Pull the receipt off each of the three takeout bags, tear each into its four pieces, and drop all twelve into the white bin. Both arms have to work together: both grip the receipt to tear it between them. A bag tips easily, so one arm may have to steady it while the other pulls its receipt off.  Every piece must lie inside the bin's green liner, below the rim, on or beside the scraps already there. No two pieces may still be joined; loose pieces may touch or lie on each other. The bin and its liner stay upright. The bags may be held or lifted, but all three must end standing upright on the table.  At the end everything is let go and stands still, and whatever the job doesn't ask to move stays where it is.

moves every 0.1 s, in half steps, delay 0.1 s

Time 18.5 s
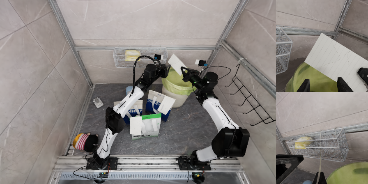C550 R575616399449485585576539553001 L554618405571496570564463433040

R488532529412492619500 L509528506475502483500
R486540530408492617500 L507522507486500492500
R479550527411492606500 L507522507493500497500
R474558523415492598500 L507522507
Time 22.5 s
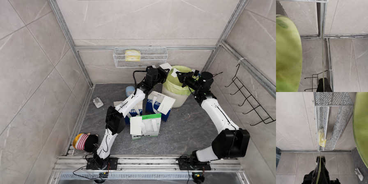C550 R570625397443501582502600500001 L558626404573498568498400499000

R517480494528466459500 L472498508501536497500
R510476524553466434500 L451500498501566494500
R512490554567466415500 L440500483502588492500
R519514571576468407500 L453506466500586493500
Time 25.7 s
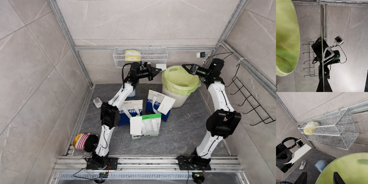C550 R582621410422504563557548567039 L544626403597493522492400503000

R454510484488500507500
R418518467473500517500
R382508444465500524500
R397482442476502522500
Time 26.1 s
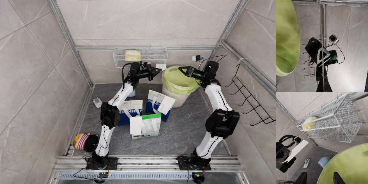C550 R574629409421508561553560560039 L544626403597493522492400503000

R431466451487504517500
R476462473497508511500
R503472489501510506500
R505480492502508503500
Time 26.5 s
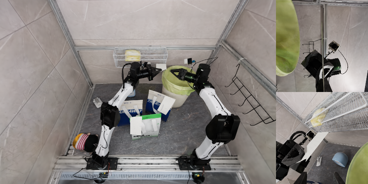C550 R562628403420508559547570554039 L544626403597493522492400503000

R504478491506506501500
R503478489507504500500
R501476487507504500500
R501476487506502499500
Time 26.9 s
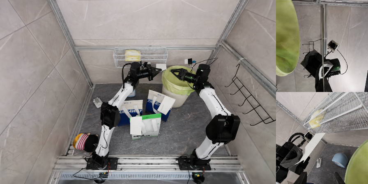C550 R562628403421508561547571552039 L544626403597493522492400503000

R499480491
R500490496
hold
hold
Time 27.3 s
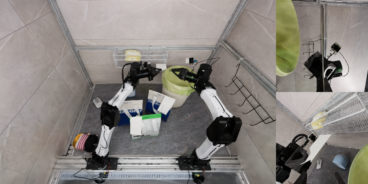C550 R562625402421506562548570553039 L544626403597493522492400503000

hold
R494498506482500513500
R489498509465502527500
R481498514436504549500
R472504520411504565500
R463512528404502569500
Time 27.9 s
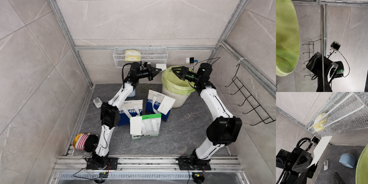C550 R561623402422505562538582542039 L544626403597493522492400503000

R460520537405502567500
R453532549428502547500
R449538554450502529500
R464534544470502516500
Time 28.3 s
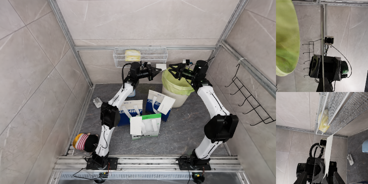C550 R554621406420505560512599507039 L544625403597493522492400503000

R481530531479502508500
R497526521486504504461
R497522518490502504461
R497522518490502504481
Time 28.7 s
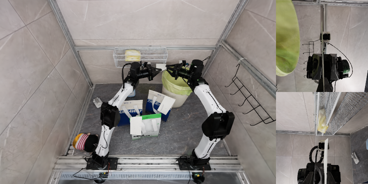C550 R552623408421507561509600501001 L544625403597492522492400502000

R496520517494500501500
R495518515
R499516513
R498514508 L501500494
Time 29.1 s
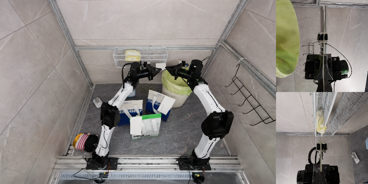C550 R551624409421507561508600499001 L544625404597493524492400503000

R499510506 L501500494
R500508504 L501498494
R500508504 L501498494
R502508503 L501498494
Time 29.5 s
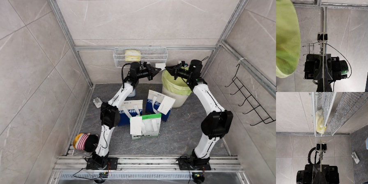C550 R551624409420507560508600499000 L543626404597493525492400503000

R501508502 L503498493
R501508502 L501498494
R501506502 L503498493
R501506502 L501498494
R501506502 L501498494
R501504502 L503496493
R501504502 L501496494
R501504502 L501496494
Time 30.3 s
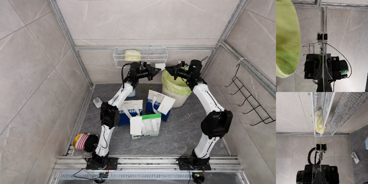C550 R551625409420507560508600499000 L543626404597493524492400503000

L501496494
L501496494
L502496496
L502496496502502499534
L502496496502502499534
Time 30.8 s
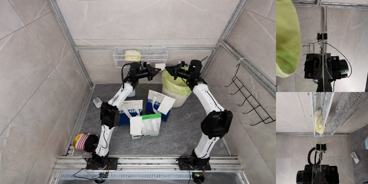C550 R551625409421507560508600498000 L543626404597493523492400503006

L502496499500500500522
R498488489 L496502512496494500500
R496480486506496501500 L493504519496490500500
R496480486506496501500 L493504519496490500500
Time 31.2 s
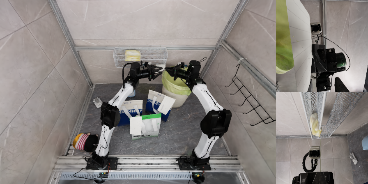C550 R552628411422510562509600495000 L545625401598492518492400501033

R497482457504480502500 L493504516496492500500
R498484428499464503500 L494504513496492500500
R508482396498450504500 L496504509496496500500
R518474375496444505500 L497502507
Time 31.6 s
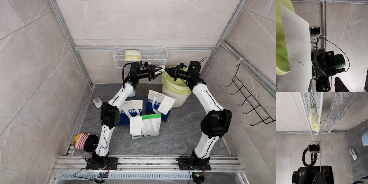C550 R551628408417510555508600495000 L545625402598492520492400502033

R520472396498456504500 L498500504
R515472429499472503500
R504480457501484502500
R501484471500490500500
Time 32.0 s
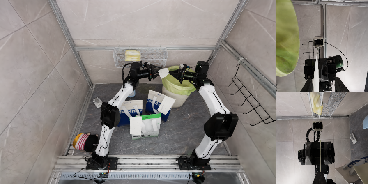C550 R556626397409509541507600495000 L544625403597492522492400502033

R497482476501492502500 L499500498500500500466
R499480479503494501500 L499500498500500500466
R498478482 L499500498501500502487
R499488484 L497488499
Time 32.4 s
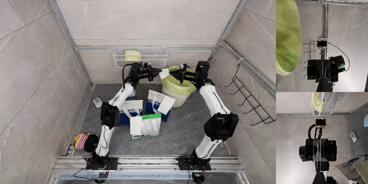C550 R556625396408508539507600496000 L545627403597494522493400505000

R498488485 L497488499
R498490485 L497488499
R501490490500504500500 L497488499
R507490496501514502500 L498488501
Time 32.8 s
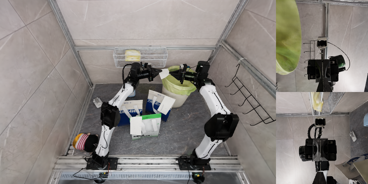C550 R556625395408509539508600495000 L545627402598494521493400505000

R517492501503524501500 L497490502
R527496509501534502500 L496494505
R541494517501536502500 L494498509
R556490522503536501500 L491498513
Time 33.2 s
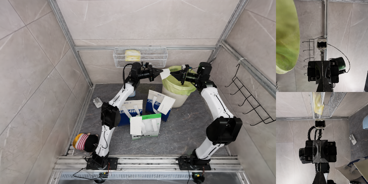C550 R557624393412509546508600496000 L546626401598493519493400503000

R580474526523528488500 L513500520501474502500
R601462529543522475500 L537502524502456503500
R604470538572512453500 L565510509500448507500
R598484547592500435500 L585516492496446509500
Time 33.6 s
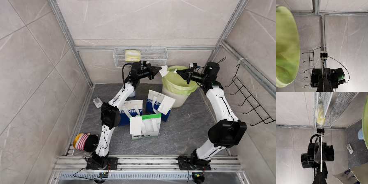C550 R571617395419508558517598511000 L546624408591491540492400497000

R593526562599492424500 L574524482494464509500
R593564574598490419500 L545530488491480508500
R576574565582490432500 L517532497491492508500
R561562552570490442500 L504530502491496508500
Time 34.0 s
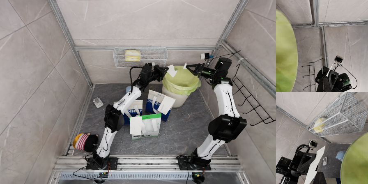C550 R584617401420508559544575550000 L555623405584492553494400495000

R532538532547492461500 L512530493490504506500
R516522521530496476500 L518528484490508506500
R506520517514498489500 L521524480492510505500
R507522519504502495500 L517520482493508504500
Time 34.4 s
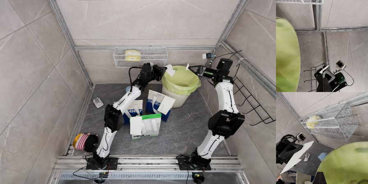C550 R589621404419509558554551567000 L553625407582494557496400496000

R508522521 L513514487495506503500
R508524521 L512504485498506501500
R508522521 L510496486
R507520519 L506494491
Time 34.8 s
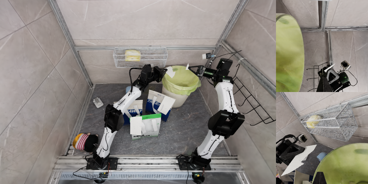C550 R589622404419509557554549569000 L555628406584498555498400499000

R508516516 L501494497
R505506508 L498496501
R503500505 L498496501
L497496502
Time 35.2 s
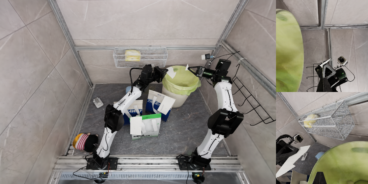C550 R590624406419510558555549568000 L555627405584498554498400499000

L498498504
L498496501
L498496501
L497498502
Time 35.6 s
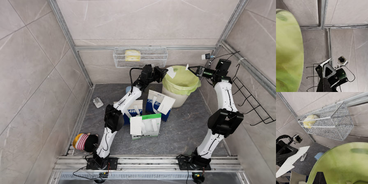C550 R590624407420510559555549568000 L555627405584498554498400499000

L498498501
hold
R499500498500500500540
R499500498500500500540
R499500498500500500527
hold
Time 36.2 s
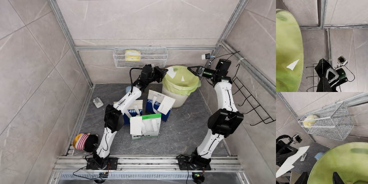C550 R590624407420510559555549568038 L555627405584497554498400499000

hold
hold
hold
R482496486484506512500
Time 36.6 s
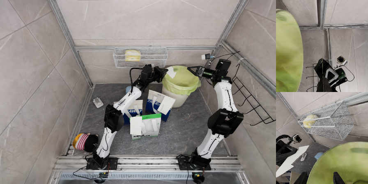C550 R590624407420510559555549567039 L555627405584497554497400498000

R462494474468514525500
R437490448444526547500
R414466427435534562500
R412456409430540577500
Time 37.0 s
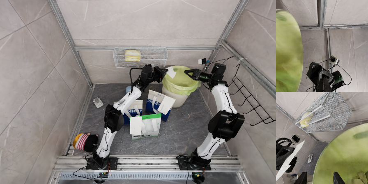C550 R585631403423514562551572548039 L555627405584497554497400498000

R421456408432546587500
R438462435441544587500
R447466465449542584500
R458464517472532560500
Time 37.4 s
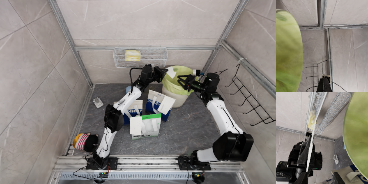C550 R568630387430511570524597509039 L555627405584497554497400498000

R466470547486524537500
R477470554498518520500
R485474552502512511500
R493468530508508505500
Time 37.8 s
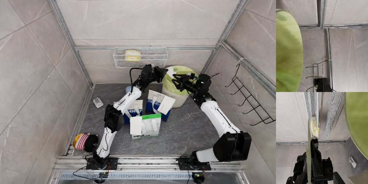C550 R561631393436508576505600493039 L555627405584497554497400499000

R500460514511506503500
R499462506511504503461
R498464504510502501461
R497472502509502499481 L500494500
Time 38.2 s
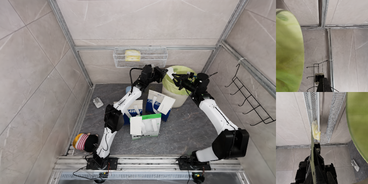C550 R561629394437506578503600495010 L555628405584498554498400500000

R497488502 L500486500
R498488501 L500488500
R498490501 L498488501
R499494494503506498500 L500492500
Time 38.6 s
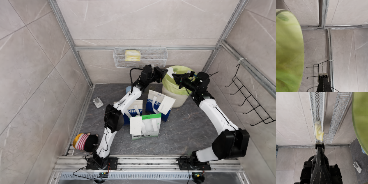C550 R561627394438504578503600497000 L555628405584498554498400499000

R496496486503514498500
R496502474502524499500
R496504460502534499500
R500502443501534497500 L503502498
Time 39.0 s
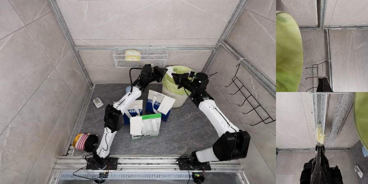C550 R560626393447503585503600498000 L555627405584497554497400499000

R502502432499530498500
R513480464510508482500 L497506507
R531460504522492463500 L497508507
R553450561541474437500 L499510506
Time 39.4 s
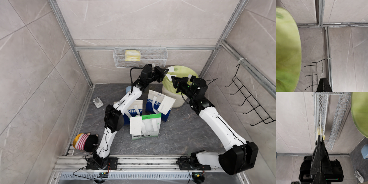C550 R559624386453504588507600500000 L556626404585496553496400498000

R551448589557456417500 L500512504
R552476590565440405500 L499510503
R557502580570430402500 L499510503
R566530546573424409500 L501510502
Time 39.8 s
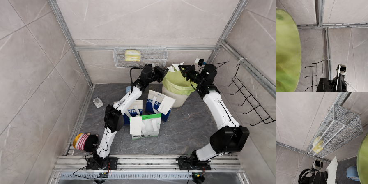C550 R573616404444501583541587527000 L556626404584496554497400498000

R572548516576420417500 L501510502
R535542485554436443500 L501510502
R502524470534454467500 L501510502
R479508463517470485500 L501510502
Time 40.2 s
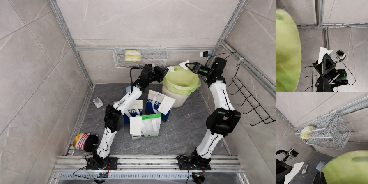C550 R587622413423505563555554563000 L556626404584496554497400497000

R478494469512478493500 L501510502
R486494478507486496500 L501510502
R494494483503490498500 L501508502
R497496488 L501510502
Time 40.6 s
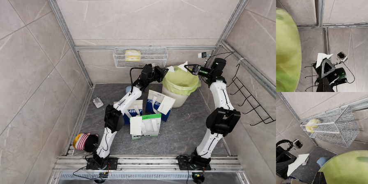C550 R584622410418505557552549570000 L556626404584496554497400498000

R500496493 L501508502
R502498496 L501506502
hold
hold
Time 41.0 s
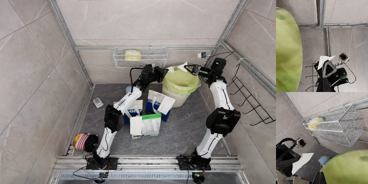C550 R584622409417505555550549571000 L556627405584497554497400498000

hold
hold
R500498500500502500540
R500498500500502500540
R500498500500502500528
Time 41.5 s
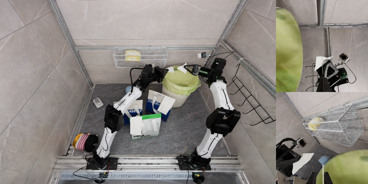C550 R584622409417505555550549571025 L556627405584497554497400499000

hold
hold
hold
hold
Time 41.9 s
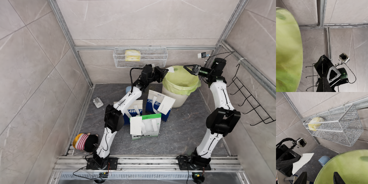C550 R584622409417505555550549571039 L556627405584497554497400499000

hold
R487498491482498513500
R474498481465496527500
R459504472436492545500
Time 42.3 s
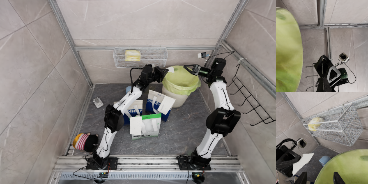C550 R584622409417505555549553569039 L556627405584497554497400498000

R444506467414490559500
R437506464398488567500
R436508462388488570500
R438508477403490561500 L501504502
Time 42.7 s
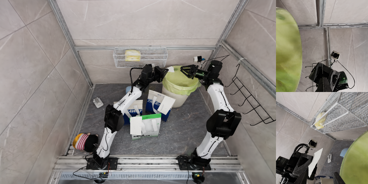C550 R575624403414504551524591534039 L556626404584497554497400498000

R438508492422492549500
R435504513451496531500
R434504527471498518500
R449506532488502510500
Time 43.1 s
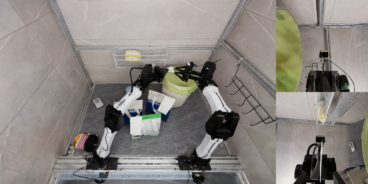C550 R565625401411503546505600505039 L556626404584497554497400498000

R467506535496502505500
R488514534
R498516530
R498516523498502501460
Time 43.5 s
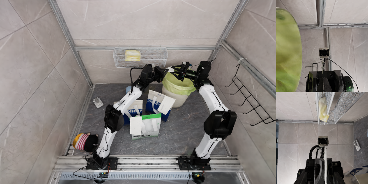C550 R560624403411502546502600501040 L556626405584497554497400498000

R497514521500502500460
R496514519500500500481
R497512518 L500512500
R499512517 L502512499
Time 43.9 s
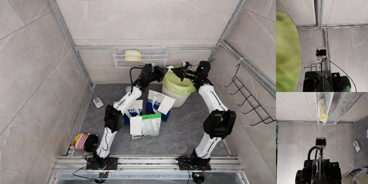C550 R560624404411502546503600501000 L555625405584495554496400497000

R501510513 L503510498
R504508510 L506508494498504501540
R504506507 L504506495500504500540
R503502505 L504504495500502500527
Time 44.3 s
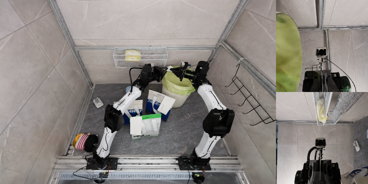C550 R559626406411502546502600500000 L555626406584497555497400498039

L502500496
R500496496 L501492497
R499498494 L501488497
R499498494 L501490497
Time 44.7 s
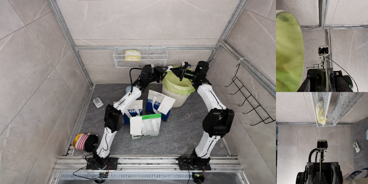C550 R559626406412502547502600500000 L555628406584498554498400499040

R501500494 L485490488
R504500495503498498500 L471490480
R529496505527500483500 L458484470512502504500
R555488515554504469500 L444456460523502507500
R583474526585510451500 L465444470555506524500
